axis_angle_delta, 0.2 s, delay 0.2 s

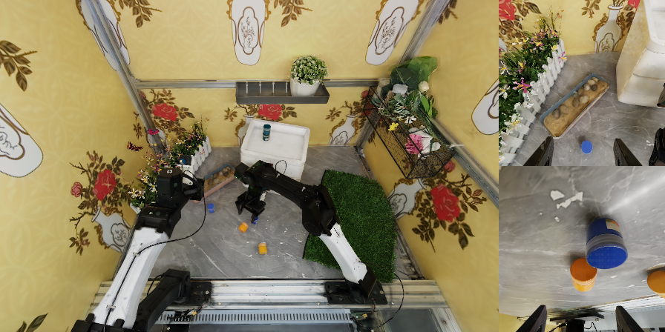R 271 79 75, -33 25 -91, -59 -81 -1, 62. L 315 259 278, 86 -13 -49, -14 -99 0, 51. Camera -129 59 875, 65 1 -76, 0 -100 -1

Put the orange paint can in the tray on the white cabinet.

right position: -0.4 -0.3 -0.5; rotation: -0.69 0.72 0.00 1.4; gripper: 6.2
left position: 0.0 0.0 0.0; rotation: 0.11 0.86 0.50 0.1; gripper: 5.2
